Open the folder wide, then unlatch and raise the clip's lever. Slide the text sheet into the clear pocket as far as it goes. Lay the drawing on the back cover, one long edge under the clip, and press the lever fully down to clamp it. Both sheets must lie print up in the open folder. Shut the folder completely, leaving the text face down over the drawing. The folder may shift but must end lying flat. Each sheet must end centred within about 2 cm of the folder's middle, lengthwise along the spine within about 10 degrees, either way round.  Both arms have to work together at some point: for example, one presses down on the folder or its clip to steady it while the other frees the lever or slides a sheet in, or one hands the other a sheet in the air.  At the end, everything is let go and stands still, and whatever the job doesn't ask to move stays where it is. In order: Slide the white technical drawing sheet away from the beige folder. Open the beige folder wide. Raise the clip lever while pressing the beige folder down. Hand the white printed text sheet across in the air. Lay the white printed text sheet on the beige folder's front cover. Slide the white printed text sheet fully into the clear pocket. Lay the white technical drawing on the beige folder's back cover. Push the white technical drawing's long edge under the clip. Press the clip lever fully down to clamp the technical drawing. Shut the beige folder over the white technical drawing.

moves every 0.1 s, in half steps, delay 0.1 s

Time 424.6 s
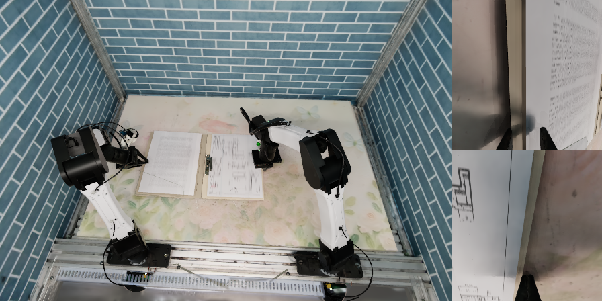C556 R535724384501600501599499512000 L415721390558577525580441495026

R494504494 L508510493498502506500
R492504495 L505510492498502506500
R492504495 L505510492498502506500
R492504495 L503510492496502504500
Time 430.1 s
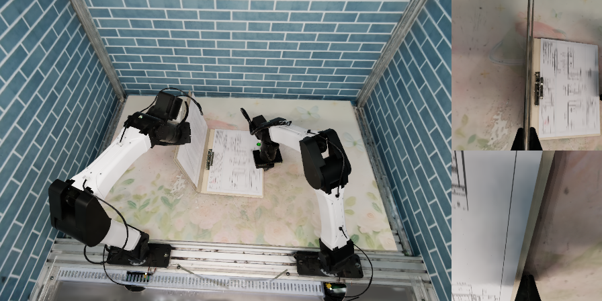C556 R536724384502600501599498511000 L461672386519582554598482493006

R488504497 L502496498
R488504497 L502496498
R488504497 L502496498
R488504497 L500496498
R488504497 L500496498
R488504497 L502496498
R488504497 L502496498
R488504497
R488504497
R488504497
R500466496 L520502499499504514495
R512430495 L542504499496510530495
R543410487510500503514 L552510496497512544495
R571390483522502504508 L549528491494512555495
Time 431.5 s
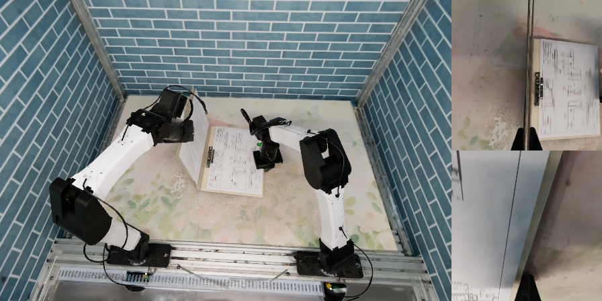C556 R537723382503600498599498512001 L465669387516581557599488490006

R609388476540506505514 L530544476494508561495
R629402479550508505508 L512546469495506567495
R641422480556508502517 L496548466499504572495
R644428488560508500511 L488548469501502576495
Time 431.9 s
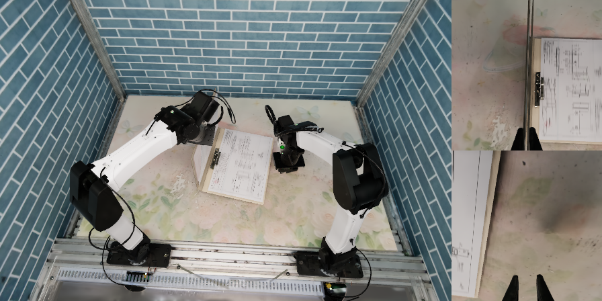C556 R554711373499600509600500507019 L477670385506582557598507480006

R642428496564506498516 L486552467505502578495
R642424498564506496511 L484554465508502580495
R640424496564504496517 L486558467512500579495
R638424494562502496511 L490558469512498581495
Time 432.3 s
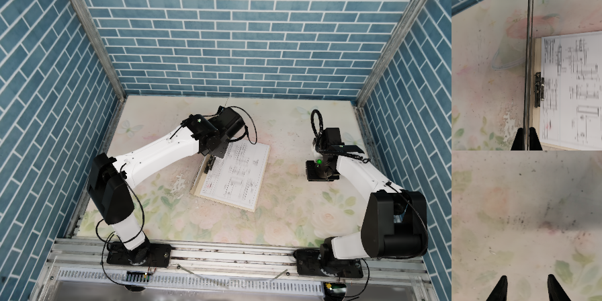C556 R582704364501593536600501496043 L484675379488578562590535474006

R636424491562498494516 L500568474512496583506
R634422489562496494511 L506574476512492583500
R584436502548490493506 L512588473509492574514
R533448520535482492500 L516598469504492564511
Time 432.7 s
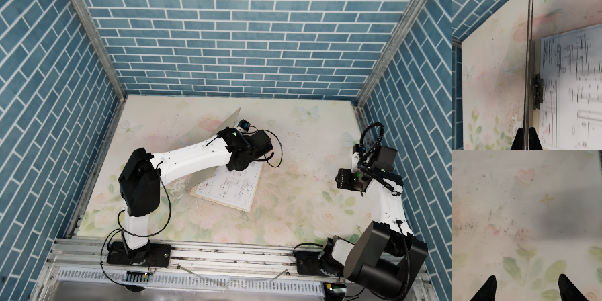C556 R603698358505584554599503486059 L494680377472567568580556478008

R496458530523478490500 L512606467501494544524
R496464526520486493500 L514598469502498530516
R502466522516494493500 L506592474501500518518
R505468520516496493500 L506598477499502512510
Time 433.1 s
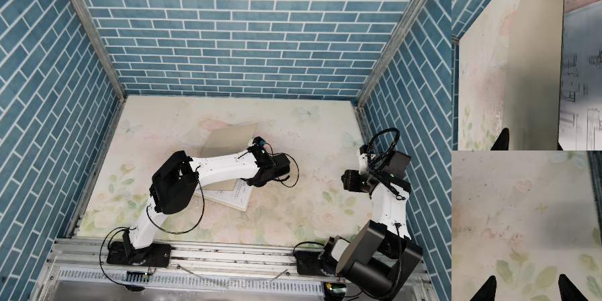C556 R604696359502580560600504493059 L503695373466565569576561480035

R505470516512498493500 L499604480497500514508
R507476512510500493500 L488610477493500519500
R505484508506500496500 L488600475490500523500
R504488506 L486586471490500527500
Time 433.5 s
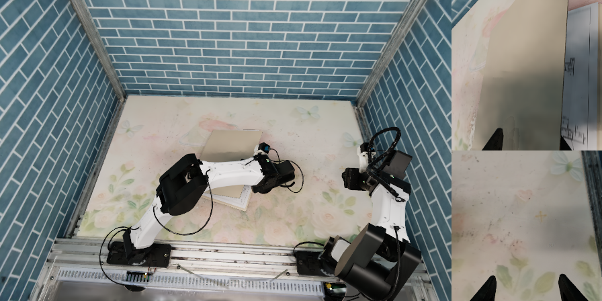C556 R605694360503577564600502494059 L510704373472566570582555481045

R504492504 L490572469490500529500
R502494504 L494558470492500529500
R502494502 L494550468492502531500
L486548469492500535500
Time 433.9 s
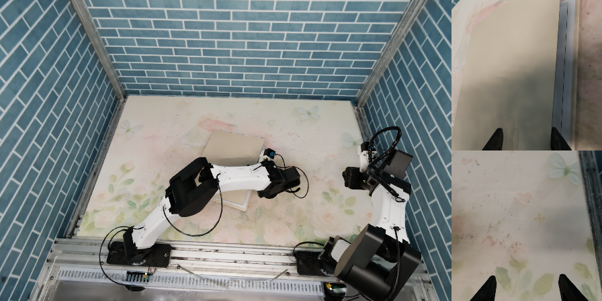C556 R605693361503576564600501494059 L517710372475567570584551481045

L468546470491500537500
L454546473491500539500
L440544474491500541500
L442542478491500539500
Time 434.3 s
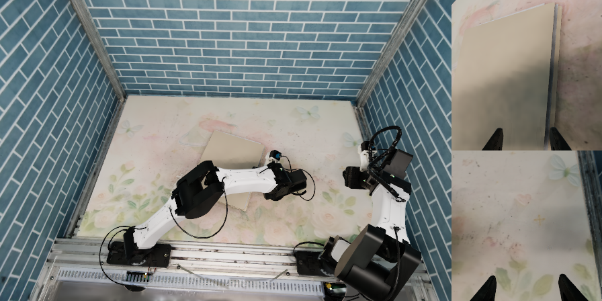C556 R605692361503576565600501494059 L522711371476567570584550481045

L442542478491500539500
L442542478491500539500
L446536480493502537500
L455522483494502530500
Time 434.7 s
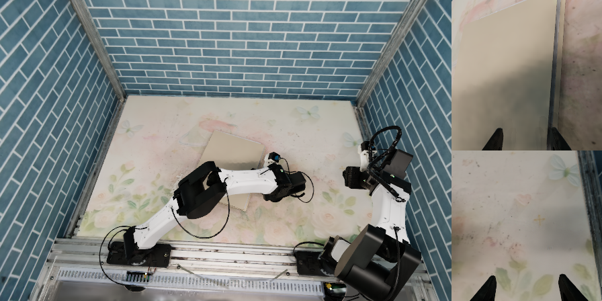C556 R605692361503576565600501494059 L519714370472567569582554480045

L463508489496502522500
L476496496499500516500
L484494499501500510500
L490494503502500506500
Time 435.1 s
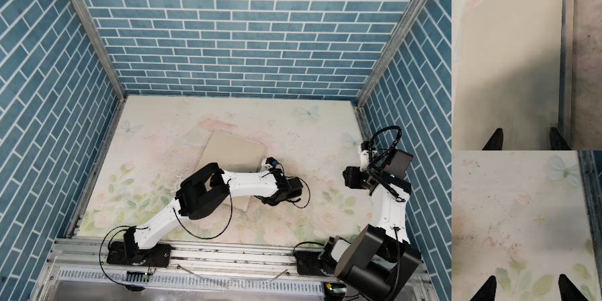C556 R605692361503576565600501494059 L515716367466566567576561478045

L496496504
hold
hold
hold
